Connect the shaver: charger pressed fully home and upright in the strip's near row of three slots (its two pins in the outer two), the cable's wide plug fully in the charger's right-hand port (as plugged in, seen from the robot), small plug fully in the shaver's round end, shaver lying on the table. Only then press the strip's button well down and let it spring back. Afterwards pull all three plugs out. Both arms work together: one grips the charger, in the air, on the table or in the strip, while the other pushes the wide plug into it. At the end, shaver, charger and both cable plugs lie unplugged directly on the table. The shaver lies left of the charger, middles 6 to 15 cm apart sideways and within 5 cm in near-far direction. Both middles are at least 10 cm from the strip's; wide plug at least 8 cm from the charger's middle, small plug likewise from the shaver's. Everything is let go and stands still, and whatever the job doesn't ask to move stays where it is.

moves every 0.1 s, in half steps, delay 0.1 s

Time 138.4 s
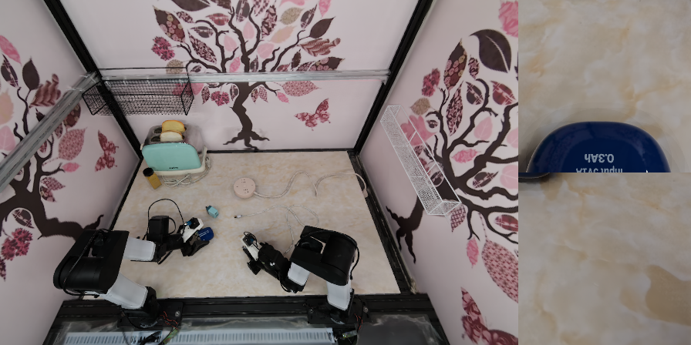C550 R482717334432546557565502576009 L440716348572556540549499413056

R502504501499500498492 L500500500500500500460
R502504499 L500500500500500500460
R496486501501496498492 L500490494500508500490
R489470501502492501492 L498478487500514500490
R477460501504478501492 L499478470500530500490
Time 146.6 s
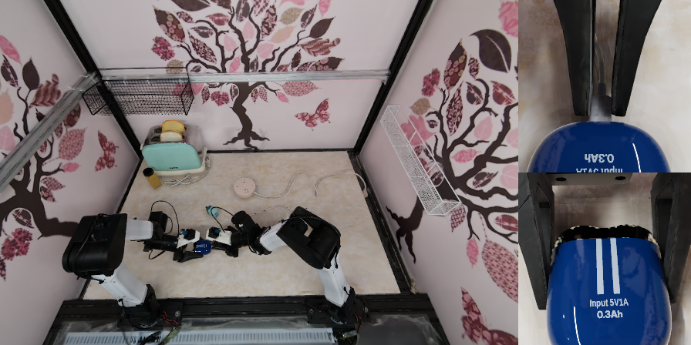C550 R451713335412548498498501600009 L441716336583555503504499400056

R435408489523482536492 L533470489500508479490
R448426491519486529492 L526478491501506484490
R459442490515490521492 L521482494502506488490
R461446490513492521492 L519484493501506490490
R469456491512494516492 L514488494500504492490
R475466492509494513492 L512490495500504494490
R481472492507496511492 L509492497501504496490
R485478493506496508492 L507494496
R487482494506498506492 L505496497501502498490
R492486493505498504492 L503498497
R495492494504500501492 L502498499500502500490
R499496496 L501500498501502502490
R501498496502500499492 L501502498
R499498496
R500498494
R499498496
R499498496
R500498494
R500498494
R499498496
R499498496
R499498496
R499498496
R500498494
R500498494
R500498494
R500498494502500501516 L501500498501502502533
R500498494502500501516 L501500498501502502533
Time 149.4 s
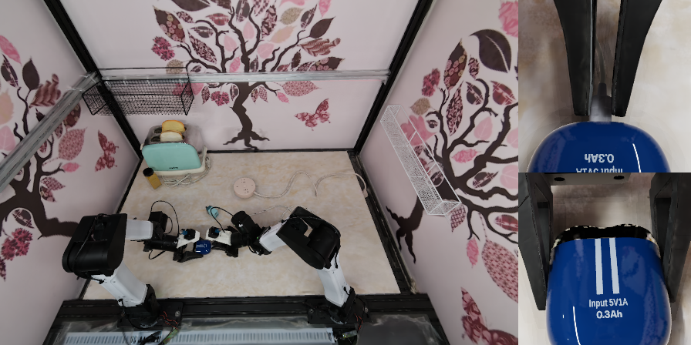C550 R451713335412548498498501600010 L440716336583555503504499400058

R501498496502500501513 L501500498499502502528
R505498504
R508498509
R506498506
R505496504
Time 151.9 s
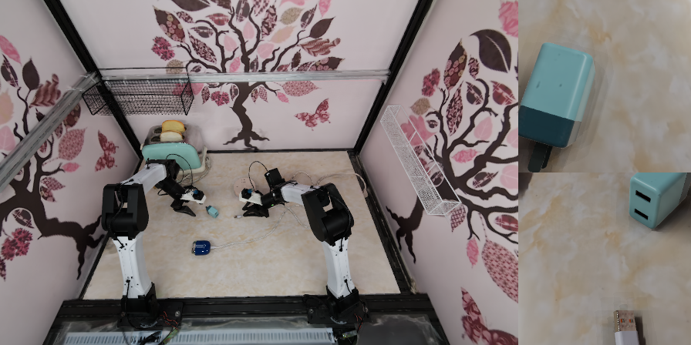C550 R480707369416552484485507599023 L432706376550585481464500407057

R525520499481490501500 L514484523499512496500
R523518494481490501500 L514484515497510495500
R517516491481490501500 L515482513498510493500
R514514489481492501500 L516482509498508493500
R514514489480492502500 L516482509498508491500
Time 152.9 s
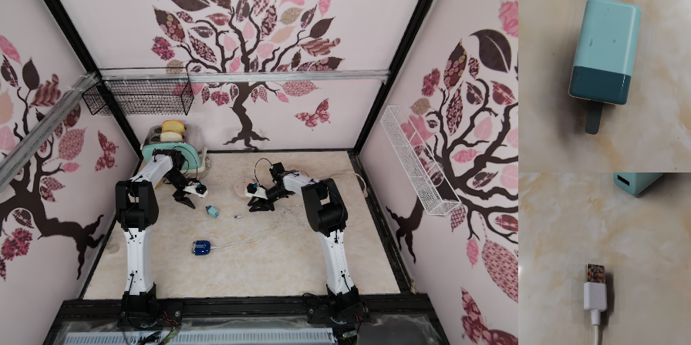C550 R485708375418553479481509598023 L431706383541588478456498410057

R501510482482496503500 L521482498500502487500
R501510484484498504500 L521482498500502485500
R502510486485498502500 L521482498500502485500
R502506488489500501500 L521484500500500485500
R502502492494500500500 L518486501500500487500
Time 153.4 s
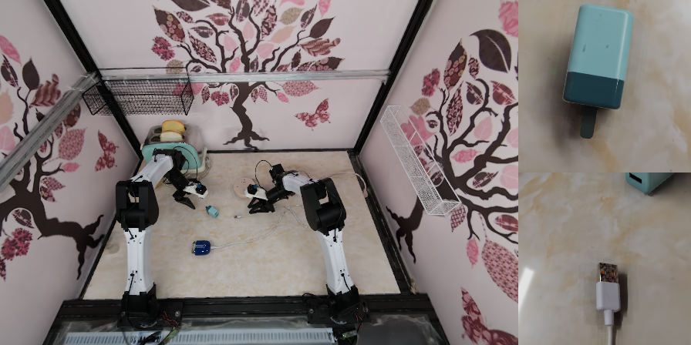C550 R486710373418551475479514597023 L432706382542588477455498411057

L514490502501498490500
L508494500
hold
hold
hold
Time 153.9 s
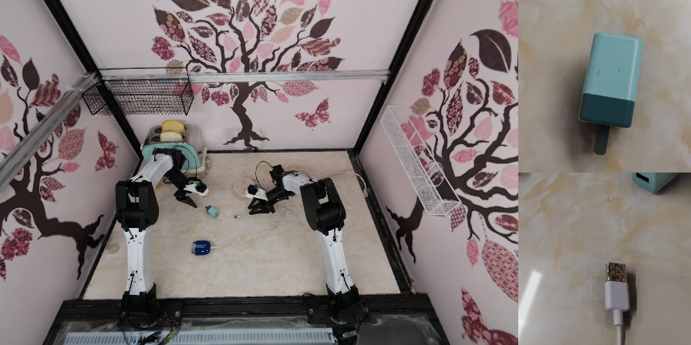C550 R486710372418550474479516596023 L434704382546586477455500411057

L498504499
L498502499
hold
hold
L499498504
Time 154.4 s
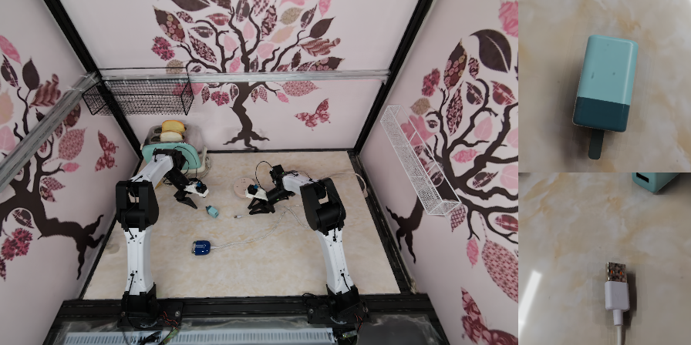C550 R486710372418550474479516596023 L434704382547585476455499410057

L499498504
L497496503
L498496501
L498496501
L502504499500502500500
L507510496
L517524491498504499500
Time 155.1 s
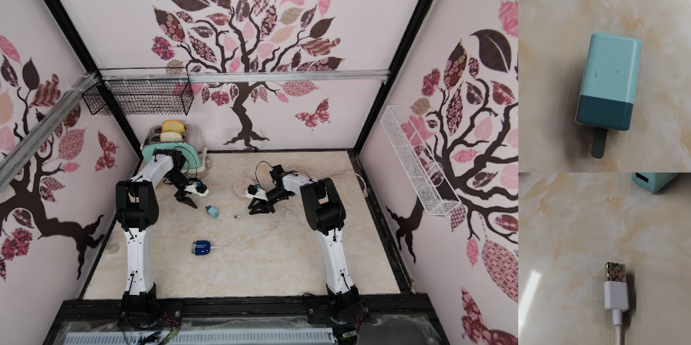C550 R486710372417550474479516597023 L434705382547585477455500411057

L525536487497506497500
L523526492499506498500
L525524493499504496500
L525524495499504496500
L526526489497504495500
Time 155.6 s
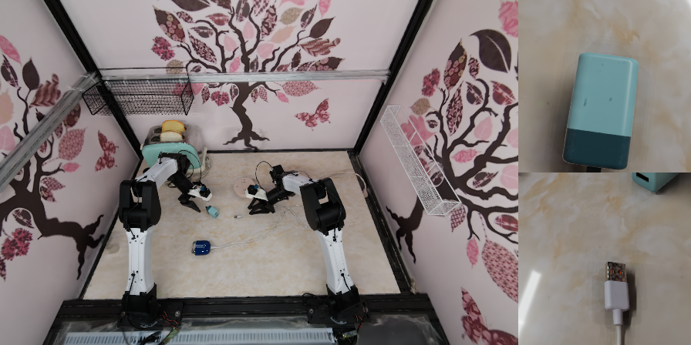C550 R486710372417550474479516597023 L437709380546585474453499412057

L521518494499502496500
L521514494499502496500
L518510495
L520508496499500496500
L523506492
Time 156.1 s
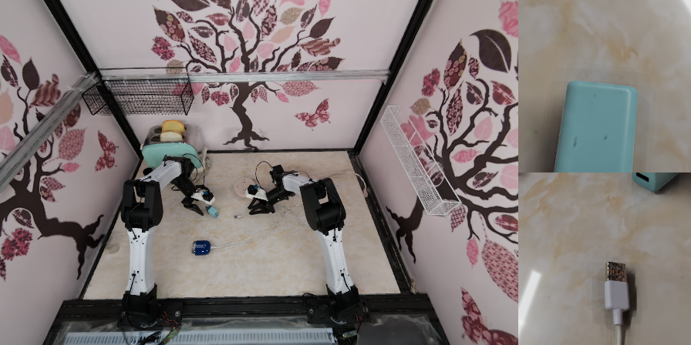C550 R486710372417550474479516597023 L440713378546584473450499413057

L523504492499500496500
L521502494
L517496499
L512494502
L508492502
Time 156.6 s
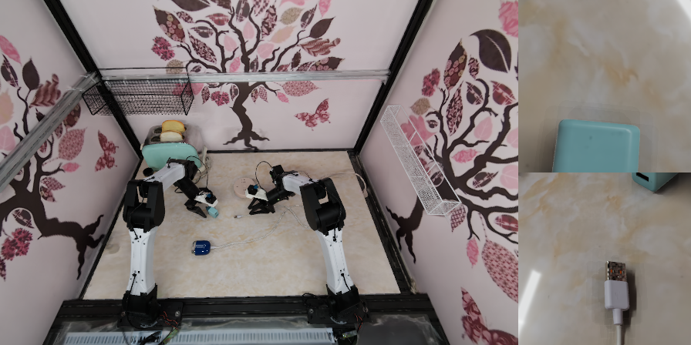C550 R486710372418550474479516597023 L443715376546584471449499414057

L506492502
L506492500
L506490500
L506492500
L504490501
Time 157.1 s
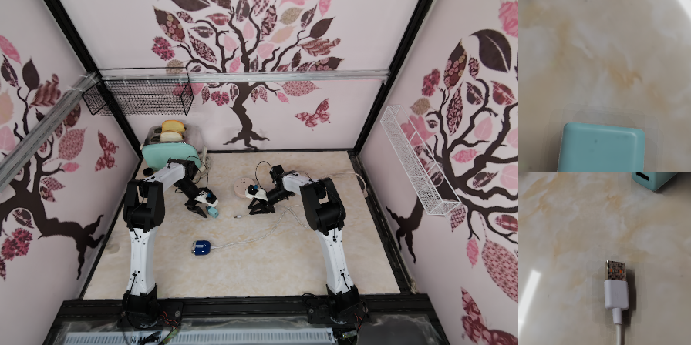C550 R486710372418550474479516597023 L443715376547583472450499414057

L504492501
L502494501
hold
hold
hold
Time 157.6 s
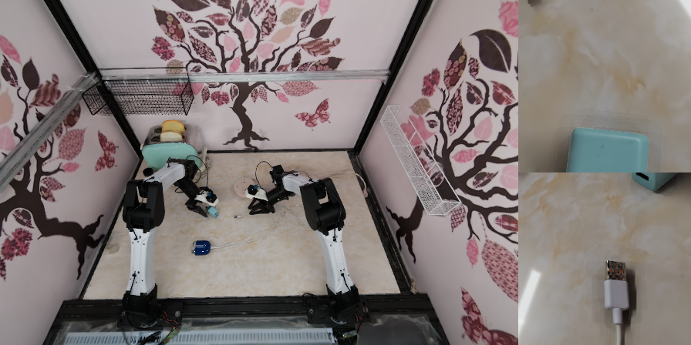C550 R486710372418550474479516597023 L444714377548583472450500413057

hold
L498500499500502500460
L498500499500502500460
L500500500500502500462
L500500500500502500474
L500500500500502500474
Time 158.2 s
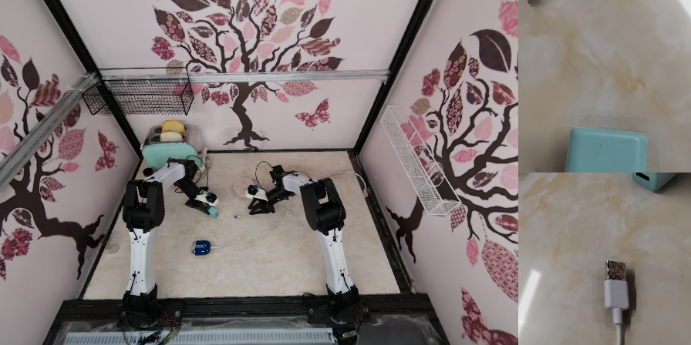C550 R486710372418550474479516597023 L444714377548583472450500413027

L500500500500500500474
L500494500500492500490
L500490500500484500490
L502488499500468500490
L505486504501454498490
L507490511502446499490
L510494522505440497490
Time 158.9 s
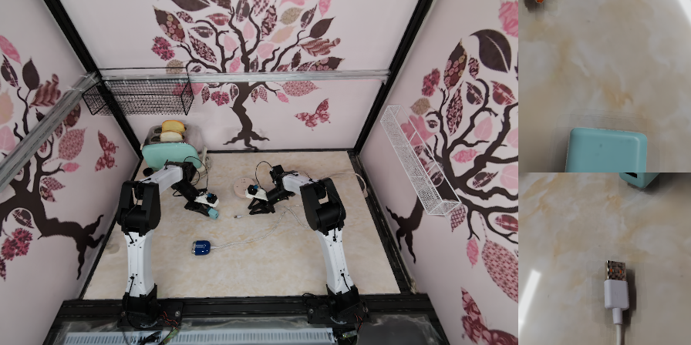C550 R486710372418550474479516597023 L444712374550583476461497408027

L511500526505438497490
L510500528507436496490
L509500532507436496490
L509496534510436495490
L510500536510442495490
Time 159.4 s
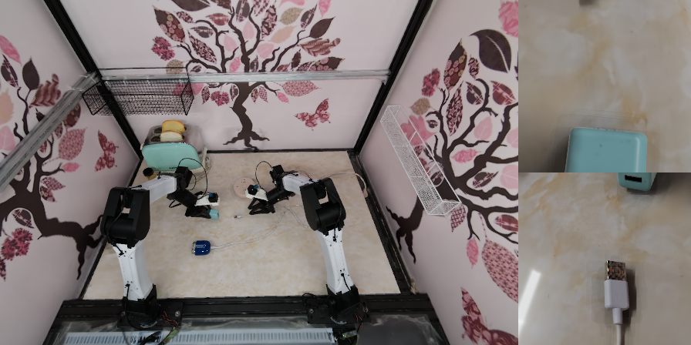C550 R486710372418550474479516597023 L444712372554584496499496400027

L510508536509446497490
L507512538509452498490
L502510536511464499490
L498502535510476501490
L496502532510484501490
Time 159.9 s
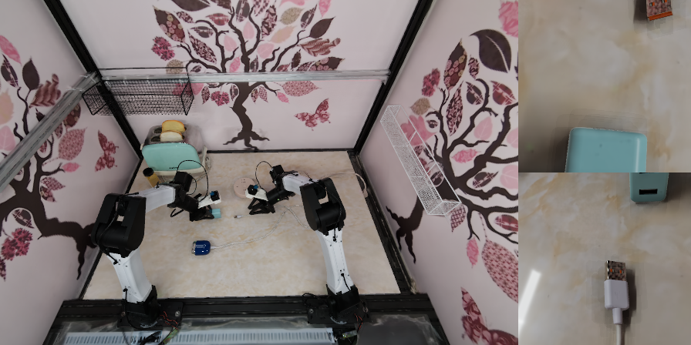C550 R486710372418550474479516597023 L445714372555583508522495402027

L496502526510490503490
L496502522508492502490
L497504518508494502490
L497502516508496502490
L497502511506498502490
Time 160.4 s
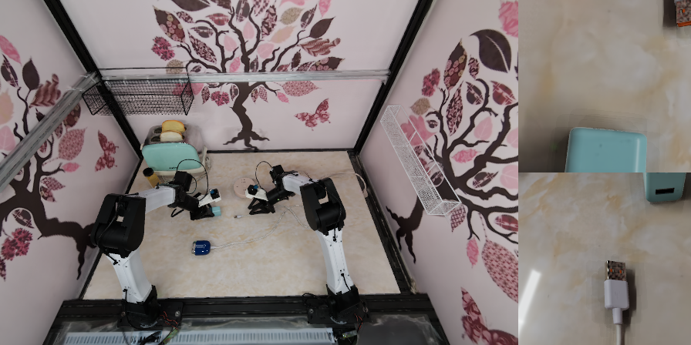C550 R486710372418550474479516597023 L445714375555583513526497404027

L498502508
hold
hold
hold
hold
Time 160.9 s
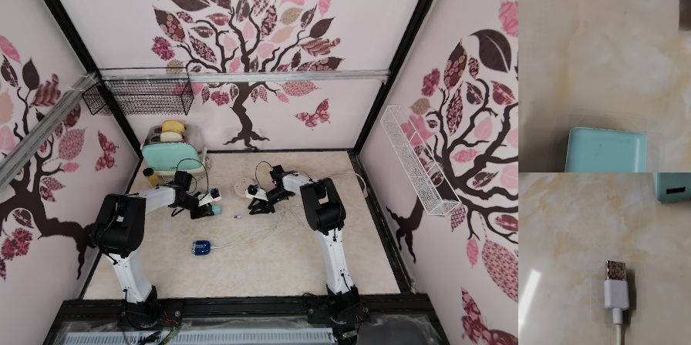C550 R486710372418550474479516597023 L444714376554583515527500404027

hold
R490500499 L499502498500500500530
R480502496 L499502498498500499530
R461506492502498501500 L501502498500502494525
R449510489 L501500498502504488500
R453510488 L502500499502504486500
R455512491504500501500 L504498499504506478500
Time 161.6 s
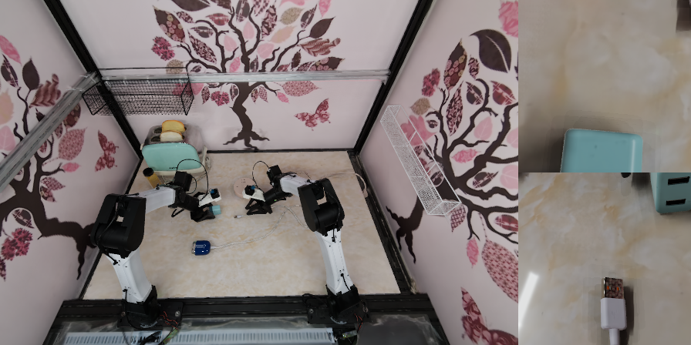C550 R481711371418550474478515596023 L445714375556582515527499404056

R461512497 L501496502506506475500
R461512497 L501496502506506473500
R466506500 L504496501506506475500
R473510500 L506498500507510469500
R483516501 L508500500510512461500
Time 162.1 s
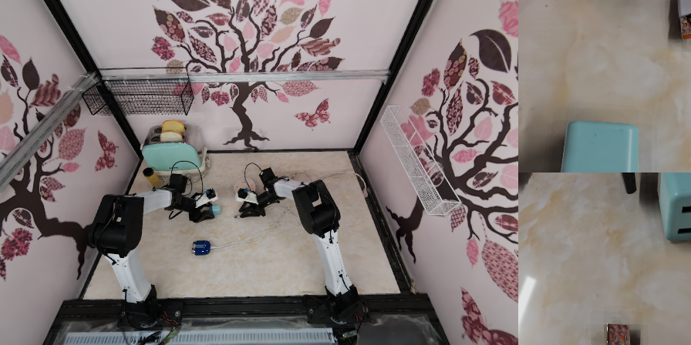C550 R476712370417550475479514597023 L445713376564575517526500403056

R489516501 L506502500508510467500
R492522500 L506502500506510466500
R492528498 L509498498509510463500
R493530496 L506498500509510465500
R495532494 L503500497508510461500
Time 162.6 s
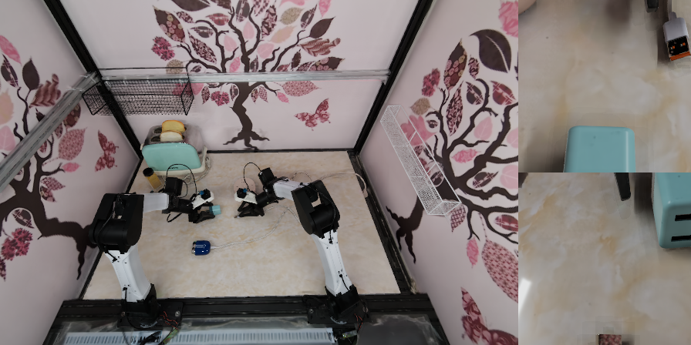C550 R475712371417550476480512597023 L445713376577561517522500402056

R496534493 L504496499511512457500
R496534493495498496500 L504496499509510465500
R496532493495498494500 L503496497506508475500
R496532493495498494500 L503494497505506485500
R495530494 L503496497503504489500
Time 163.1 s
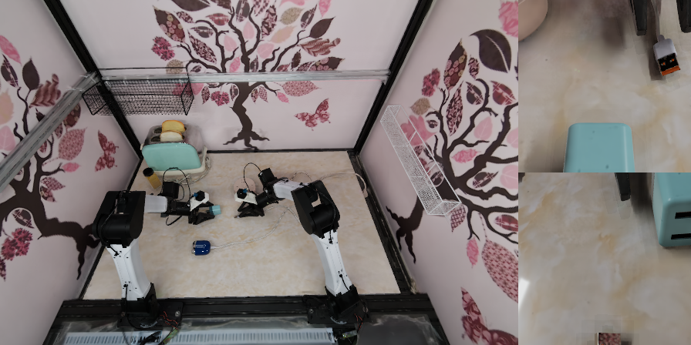C550 R475713371417550476480512597023 L446713376586547517519501402056

R494530494 L499500496500504492500
R494530494 L499502496498502491500
R495528494 L497504497498502493500
R497520497 L499506498
R498506501
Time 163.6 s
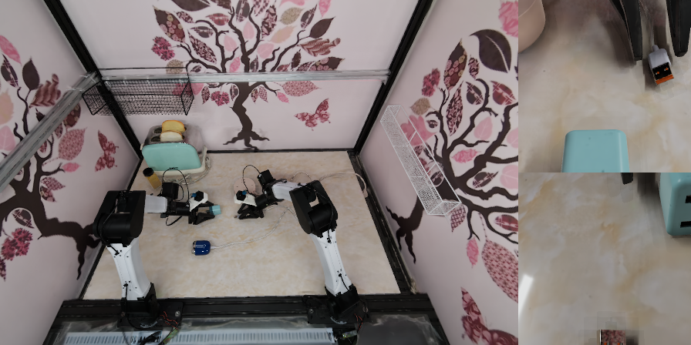C550 R474716370418551475479514597023 L446713376589544516517501402056

hold
hold
hold
hold
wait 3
R500500500501500502476 L499500502499500502460
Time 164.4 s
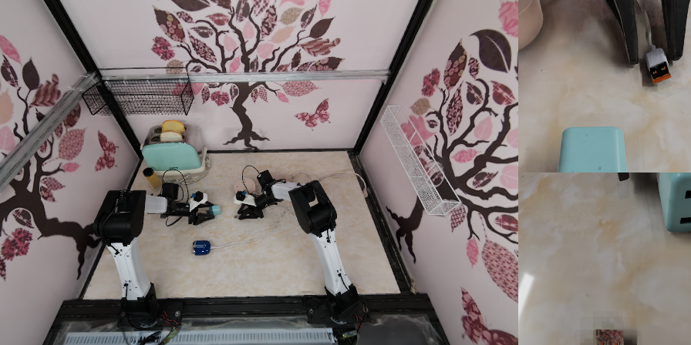C550 R474716370418551475479514597023 L446713376589543515517500401056

R500500500501500502476 L499500502499500502460
R500500500501500502488 L499500502499500502463
R501500498499500502488 L499500502499500502475
R501500498499500502488 L499500502499500502475
L499500502502500501475
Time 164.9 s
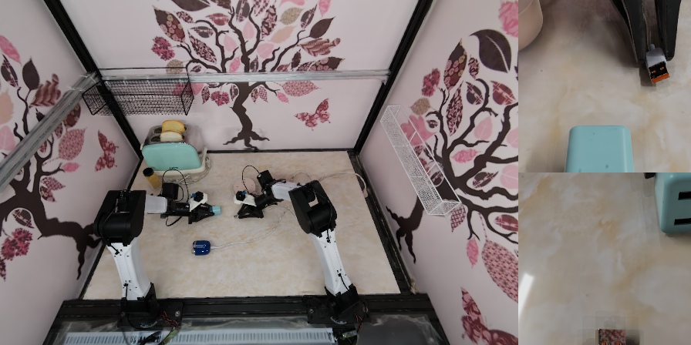C550 R474716370418551475479514597012 L446713376589543515517501401026

R506484495506504500490 L506486495502502501490
R511468491511506499490 L514474489500504500490
R524464484524514497490 L536470471500512500490
R530460482533520493490 L555464456502518499490
R522460496533518495490 L552466459504518499490
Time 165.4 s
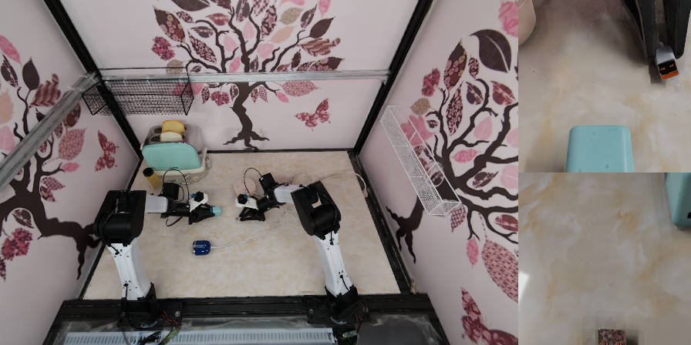C550 R477716366418553479481511598012 L448712374589543513515499401026

R517460512542520498490 L556474452504520499490
R516466517546520501490 L553484449502520499490
R519472508540520500490 L546488451502518499490
R514466515539520501490 L542496456502516499490
R510460524541518502490 L533500466505512497490
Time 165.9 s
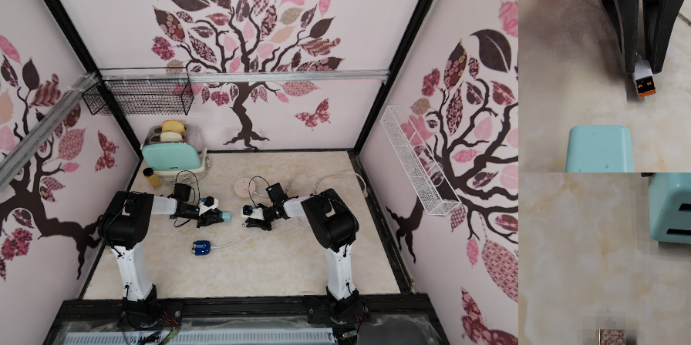C550 R483716360419558495490494599012 L459711367590543501502499400026

R511462520537518503490 L527504473505510497490
R508462521535516502490 L524506476505510497490
R504464520530514503490 L521506479503508497490
R500468521529514502490 L514506481501506498490
R495474517528516504490 L509508484
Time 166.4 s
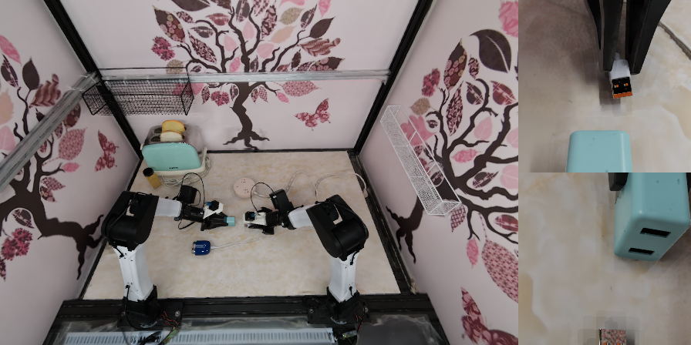C550 R486715358420559510496478598012 L463712363590543497496501400026

R493478515528516504490 L507506485
R492478514530516505490 L505506485
R492478519529516502490 L505506485
R496478520522514503490 L505506485
R500478521514514502490 L504506487
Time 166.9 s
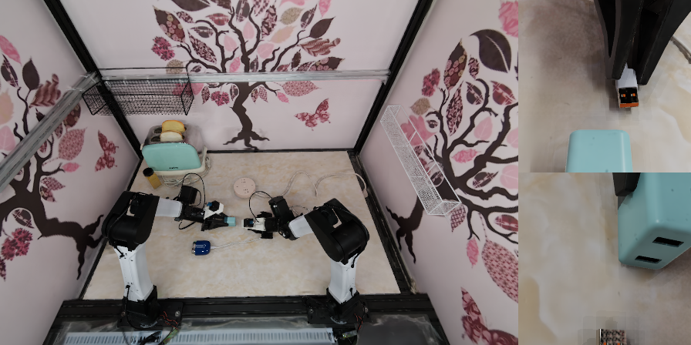C550 R485716357420557520499466594012 L463712363590543497496502400026

R502478520510512501490 L503506489
R503480518508510502490 L502506492
R502480515506508502490 L500506494
R502480515506508502490 L499506498
R500480513506506502490 L499506498
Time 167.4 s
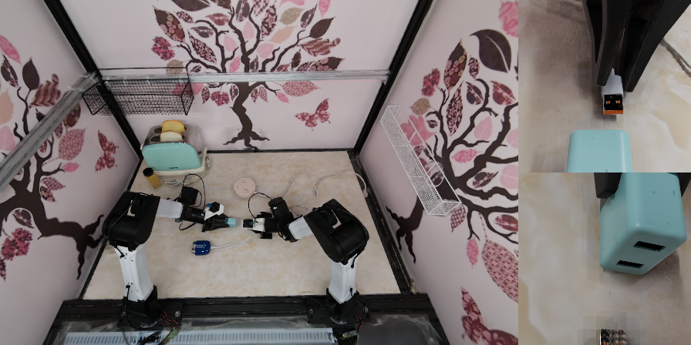C550 R485716358421557523502464593012 L464712362591541496494502400026

R499482510505504504490 L498506499
R498486506 L498506499
R499494502 L498506499
L498504499
L498504499
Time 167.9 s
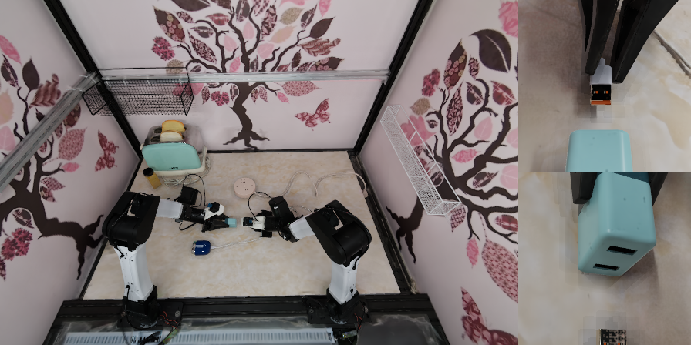C550 R485714359421555526505463593012 L464712362591541496494502400026

L498504499
L498504499
L498504499
L498504499
R488500498 L498504499
R480502498501500498490 L498504499
R475504499 L498504499
R480502502 L498504499
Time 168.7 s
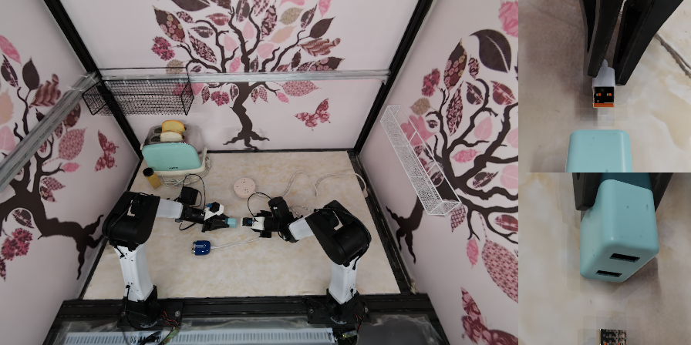C550 R484713358421555526504462593012 L464712362591541496494502400026

R483502509 L498504499
R481504513502502499490 L498504499
R476506511 L498504499
R474510509 L498504499
R481516509
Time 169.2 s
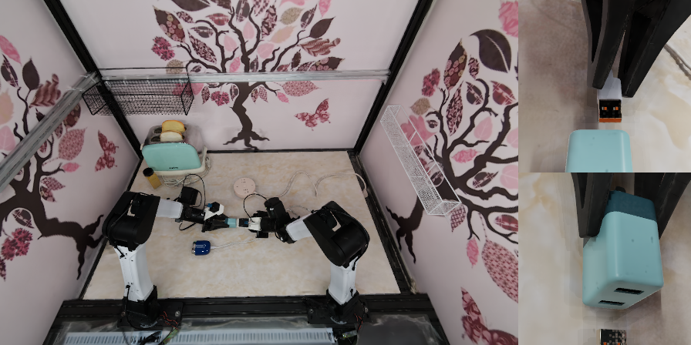C550 R481712358420554526504461592012 L464712362591542495494501400026

R489518509
R493516508
R493514508
R493514508
R494512505
